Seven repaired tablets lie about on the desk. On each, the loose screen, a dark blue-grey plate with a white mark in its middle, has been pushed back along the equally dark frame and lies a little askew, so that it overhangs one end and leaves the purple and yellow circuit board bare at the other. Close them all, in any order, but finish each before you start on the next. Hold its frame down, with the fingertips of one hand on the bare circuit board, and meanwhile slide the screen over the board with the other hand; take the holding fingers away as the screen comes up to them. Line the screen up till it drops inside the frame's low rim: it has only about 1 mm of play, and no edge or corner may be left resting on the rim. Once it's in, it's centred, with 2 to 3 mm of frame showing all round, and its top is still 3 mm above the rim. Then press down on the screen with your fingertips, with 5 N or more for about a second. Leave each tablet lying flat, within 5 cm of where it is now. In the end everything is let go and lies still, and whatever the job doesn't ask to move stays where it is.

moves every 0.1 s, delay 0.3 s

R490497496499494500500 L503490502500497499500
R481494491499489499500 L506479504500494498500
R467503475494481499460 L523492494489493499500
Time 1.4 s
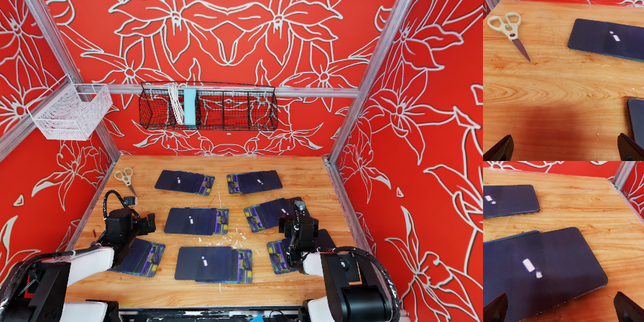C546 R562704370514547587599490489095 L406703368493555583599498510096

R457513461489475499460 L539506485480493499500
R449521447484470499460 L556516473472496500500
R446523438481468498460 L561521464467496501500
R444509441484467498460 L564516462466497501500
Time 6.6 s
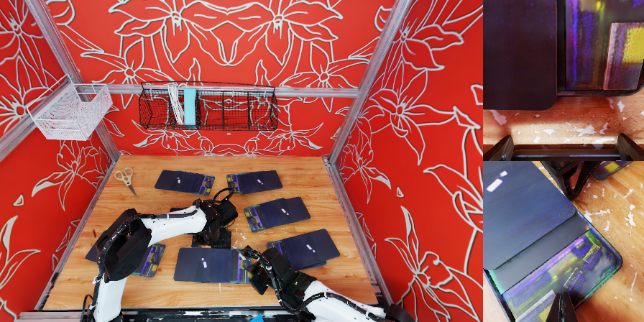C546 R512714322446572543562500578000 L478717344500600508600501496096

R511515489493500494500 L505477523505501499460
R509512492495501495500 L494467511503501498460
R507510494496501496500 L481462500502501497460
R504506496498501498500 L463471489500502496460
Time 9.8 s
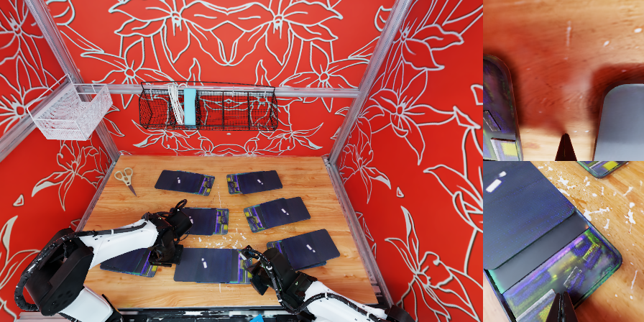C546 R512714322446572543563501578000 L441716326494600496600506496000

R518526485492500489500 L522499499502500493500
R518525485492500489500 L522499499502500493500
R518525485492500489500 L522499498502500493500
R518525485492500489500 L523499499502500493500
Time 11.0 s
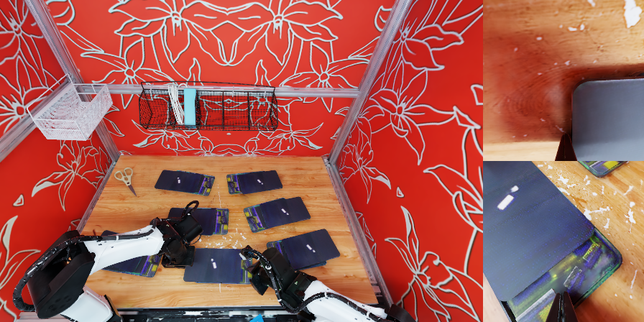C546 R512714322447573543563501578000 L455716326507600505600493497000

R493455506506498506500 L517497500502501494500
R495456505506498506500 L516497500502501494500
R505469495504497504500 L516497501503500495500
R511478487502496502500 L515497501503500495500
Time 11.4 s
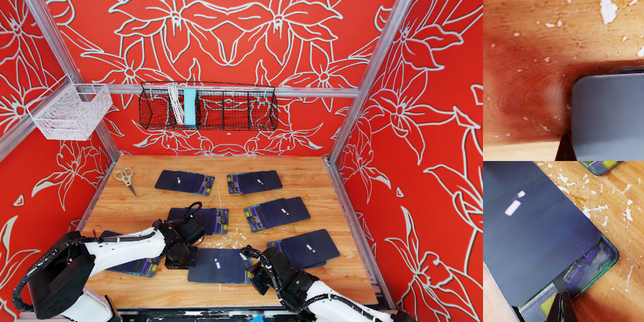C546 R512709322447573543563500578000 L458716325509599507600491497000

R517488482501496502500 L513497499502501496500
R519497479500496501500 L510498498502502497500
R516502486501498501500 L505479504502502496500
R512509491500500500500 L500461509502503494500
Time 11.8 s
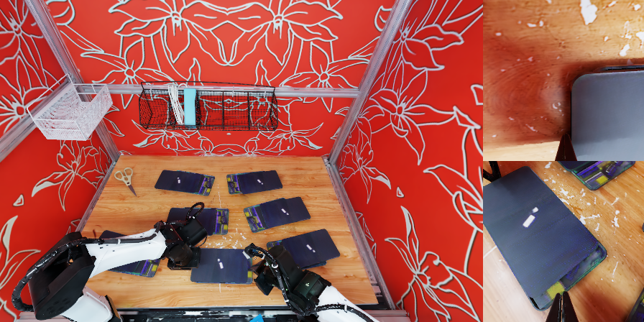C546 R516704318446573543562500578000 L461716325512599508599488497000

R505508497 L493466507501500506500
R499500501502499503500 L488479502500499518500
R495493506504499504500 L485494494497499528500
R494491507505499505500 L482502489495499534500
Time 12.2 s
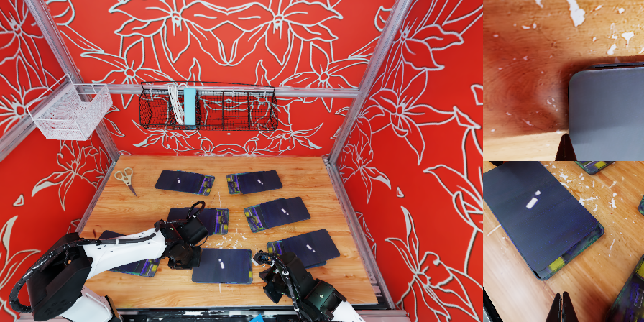C546 R522707313448575541563501578000 L462710327514599510599487497000

R493490507505499505500 L486503491497500531500
R493490507505499505500 L491500495499500526500
R493490507505499505500 L498504500501500515500
R493491507505499505500 L503508504502500507500
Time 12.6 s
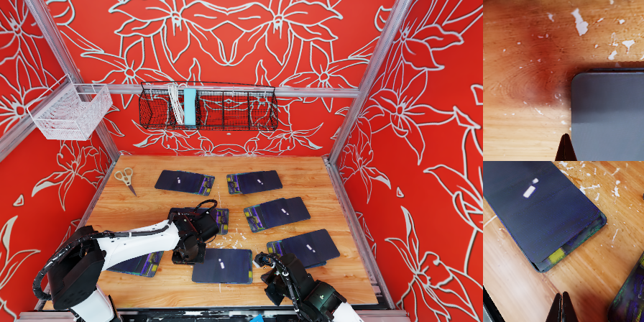C546 R523707313449576540563501578000 L461710327491599506599509497000

R494492506504499504500 L491513496498500506500
R496495504503499502500 L481517488494501507500
R498497502 L481514488495501507500
L485509490495501505500
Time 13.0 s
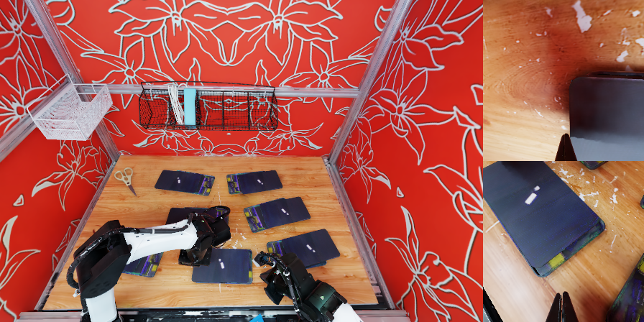C546 R522706314446573542562501578000 L462713327476597506597524496000

L493503495497501503500
L495501496
L496501496
L496501496498501502500
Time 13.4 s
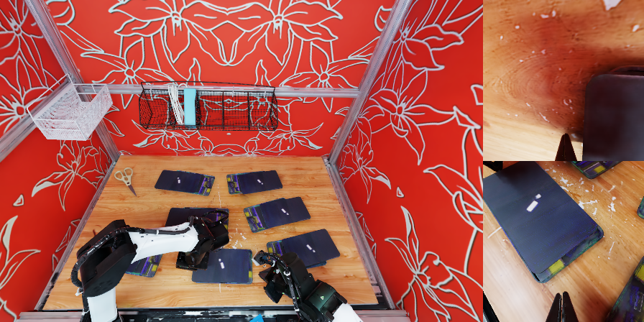C546 R521705315445572543562500578000 L458716324472596503596528495000

L496501496
L496501496
L496501496
L496501497
L497500497
L498500498
hold
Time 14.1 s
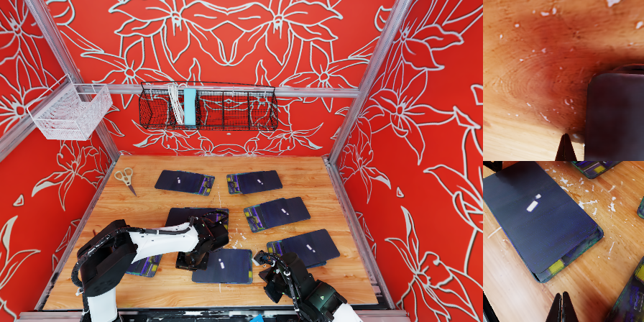C546 R521705315445572543562500578000 L458716324471596502596529495000

hold
hold
hold
L505500503504500499500
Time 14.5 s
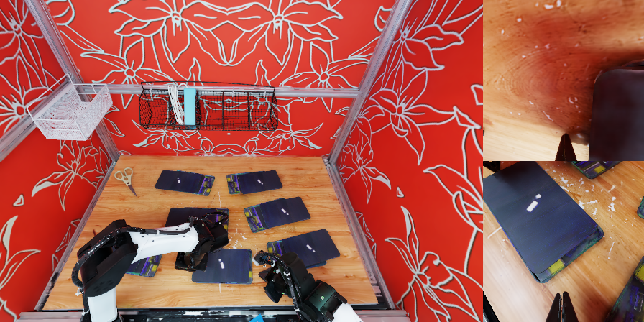C546 R521705315445572543562500578000 L457717323470596501595530494000

L509500506507500498500
L512500507510500498500
L515499508512501498500
L517499508514501498500
L518498509515501498500
L518497509517501497500
L520496509517501496500
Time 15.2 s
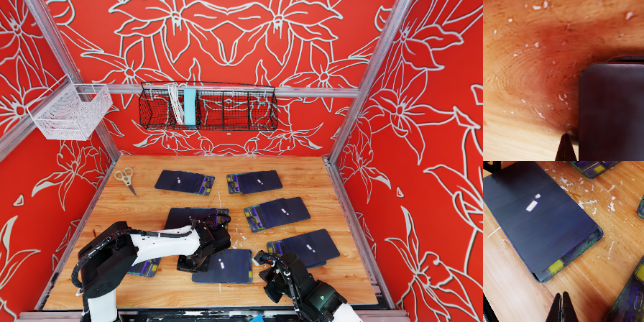C546 R521705315445572543562500578000 L460717323471595507595529494000

L521496508517502496500
L522494508517502495500
L519495505513502496500
L518496502509503495500
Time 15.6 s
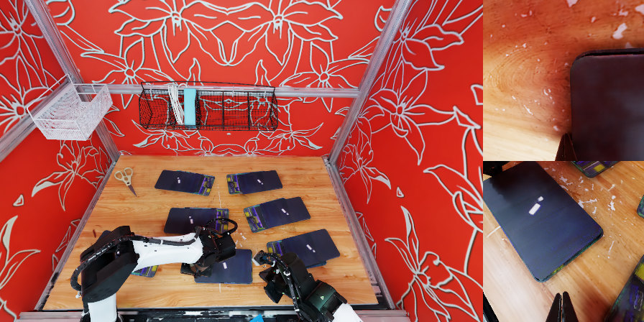C546 R521705314446572543562500578000 L463716323470594517595531494000

L514479505499500491500
L509461509490497486500
L521456511497495482500
L530455513507495480500
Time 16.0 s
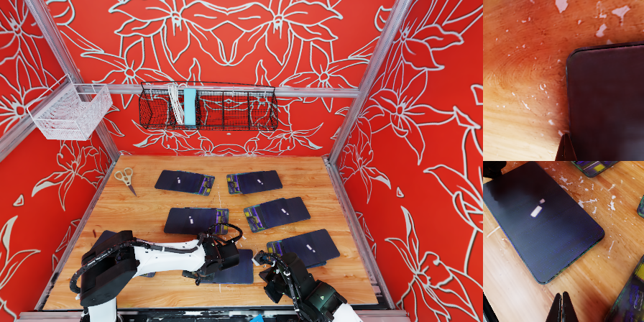C546 R521705314446572543562500578000 L464715322469592525594534493000

L551465510517496475500
L570472509522496470500
L569493508522496473500
L562511506521496478500
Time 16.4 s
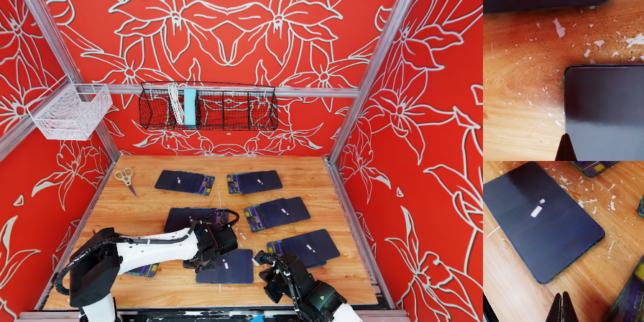C546 R521705314446572543562500578000 L469706325480596522598521497000

L544517505516497484500
L528520503511498490500
L518510506508498492500
L516501509507498493500
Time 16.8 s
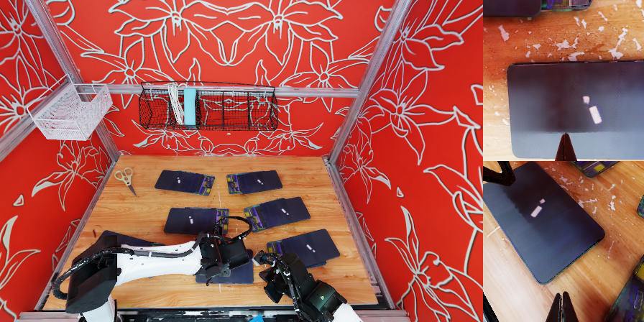C546 R521705314446572543562500578000 L484707322498593536600503498000

L513500508506498494500
L509502506505499496500
L501506499500499499500
L494509493496499503500
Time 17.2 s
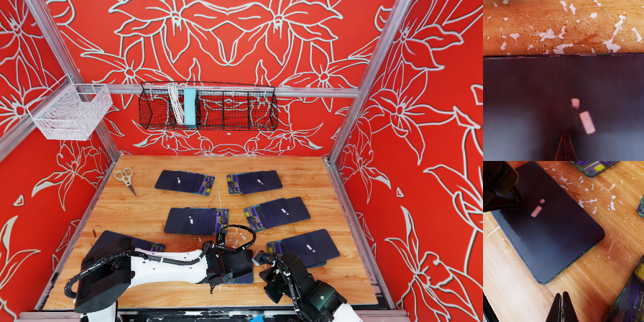C546 R521705314446572543562500578000 L487713322500592539600501498000

L492516491494499505500
L490522489492499507500
L483531488491498510500
L477539487489498513500
L478538487490498512500
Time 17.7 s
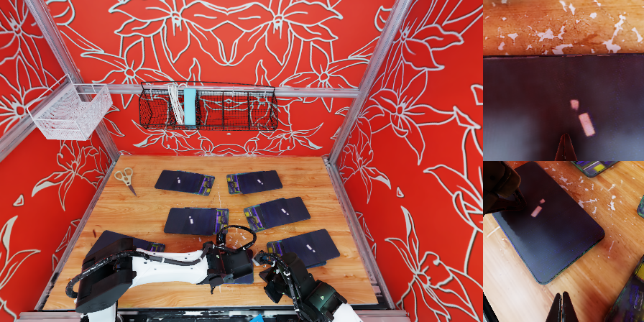C546 R521705314446572543562500578000 L487714322500592539600501498000

L479537487490498511500
L479537486490498511500
L479537486491498511500
L479537486491498511500
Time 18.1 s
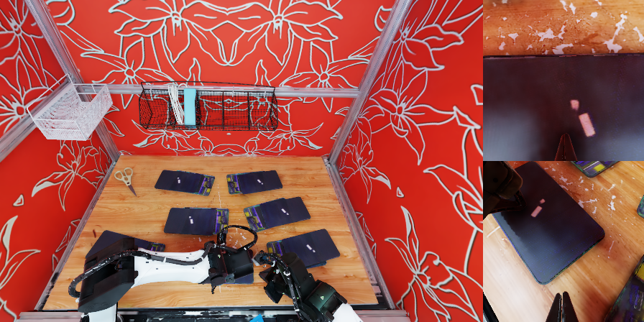C546 R521705314446572543562500578000 L487714322498592539600503499000

L479537486491498510500
L479537486490499510500
L479537486490499510500
L479537487491499510500
L479537488491499510500
L505499499500499497500
L531461511509500483500
L524455506508500486500
L516449503507499489500
L506468497504499495500
L496493492500500501500
L496502494
L499502498
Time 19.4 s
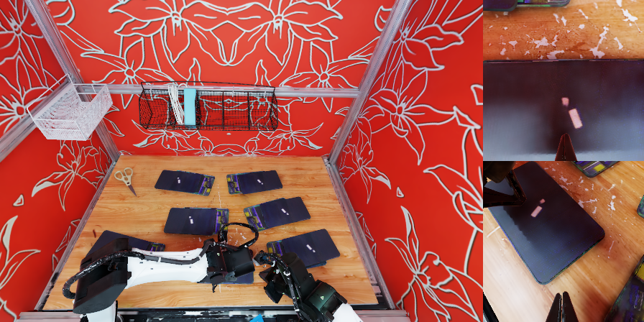C546 R521705314446572543562500578000 L489708322502592540600499499000

L504499500
L506498501502500497500
L506498501502500497500
L506498501502500497500
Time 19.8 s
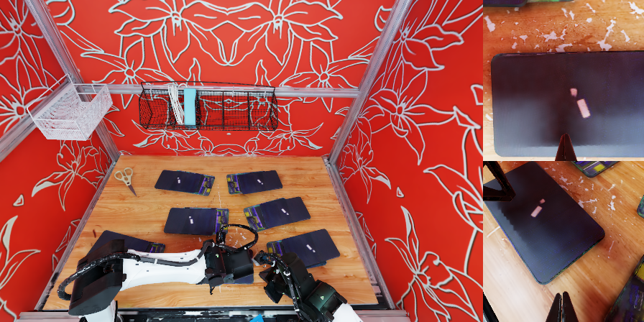C546 R521705314446572543562500578000 L487708320499592539600502498000

L507497501502500497500
L506497502502499497500
L505497502
L503497502
L502498502
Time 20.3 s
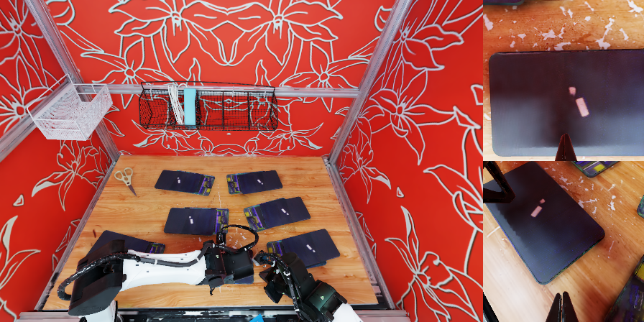C546 R521705314446572543562500578000 L487708320499592539600502498000

L501498502
L501498502
L500498501
hold
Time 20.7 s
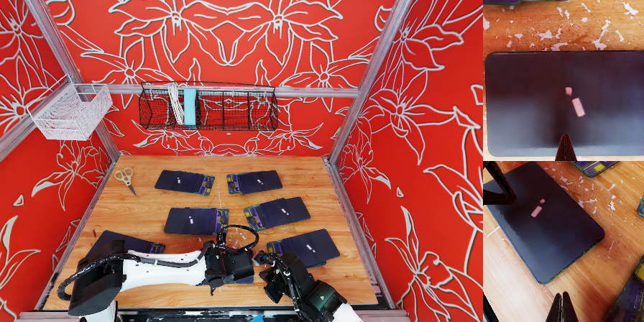C546 R521705314446572543562500578000 L488708320501592540600500499000

hold
hold
R498491505502499502500 L510483502501503496500
R496482509504497504500 L520466503503506492500
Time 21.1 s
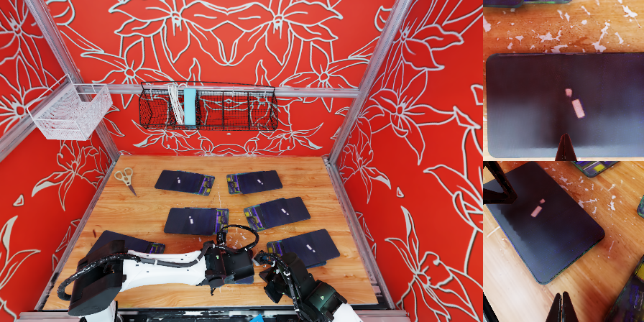C546 R521705314446572543562500578000 L488707320500592540600500499000

R505477524502501502540 L530464506506510489500
R513475536500505499540 L535468508508513488500
R525484546495511495540 L526487505508517493500
R530492548492513494540 L520501504508521497500
R539501544488517491540 L527508504507527497500
R545506540485519488530 L535512505507532497500
